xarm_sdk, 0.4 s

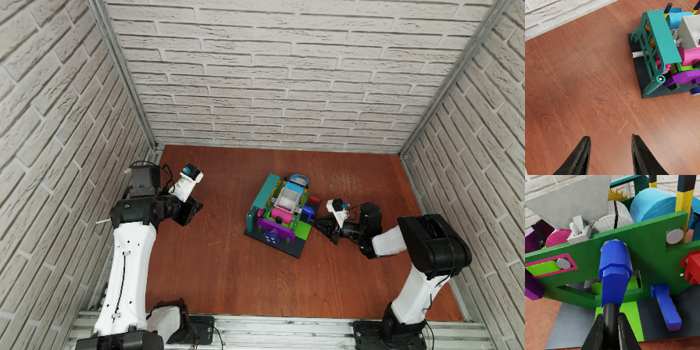R 329 -113 76, 33 91 -25, 88 -40 -26, 14. L 285 274 252, 57 -36 -73, -53 -85 0, 38. Camera -111 93 905, 61 -2 -79, 2 -100 4
right.set_servo_cartesian([329.2, -113.3, 75.5, -134.1, -68.6, 21.8])
right.set_gripper_position(131)
left.set_servo_cartesian([285.1, 274.0, 252.3, 180.0, -42.8, -32.3])
left.set_gripper_position(348)

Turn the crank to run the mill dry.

right.set_servo_cartesian([365.0, -127.2, 83.2, -136.0, -70.3, 23.7])
right.set_gripper_position(98)
left.set_servo_cartesian([285.3, 273.7, 252.4, 179.9, -42.8, -32.3])
left.set_gripper_position(354)
